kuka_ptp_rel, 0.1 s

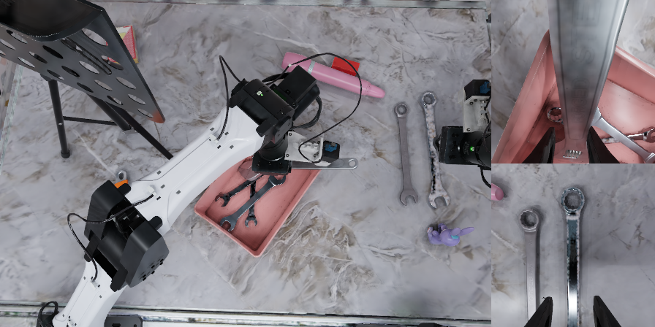R joints -15 100 66 -33 -6 -13, 387 -391 68, 41 0 -91, 0 -100 -1, 38. L joints -43 140 128 -73 12 53, 341 -56 55, -7 -22 -97, -99 12 5, 34. Camera 149 0 755, 26 2 -97, 3 -100 -1

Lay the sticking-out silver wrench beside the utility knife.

R: GRIP(38.3)
L: PTP_REL {A1 0.10, A2 0.02, A3 0.08, A4 0.07, A5 -0.03, A6 0.06}
L: GRIP(29.2)
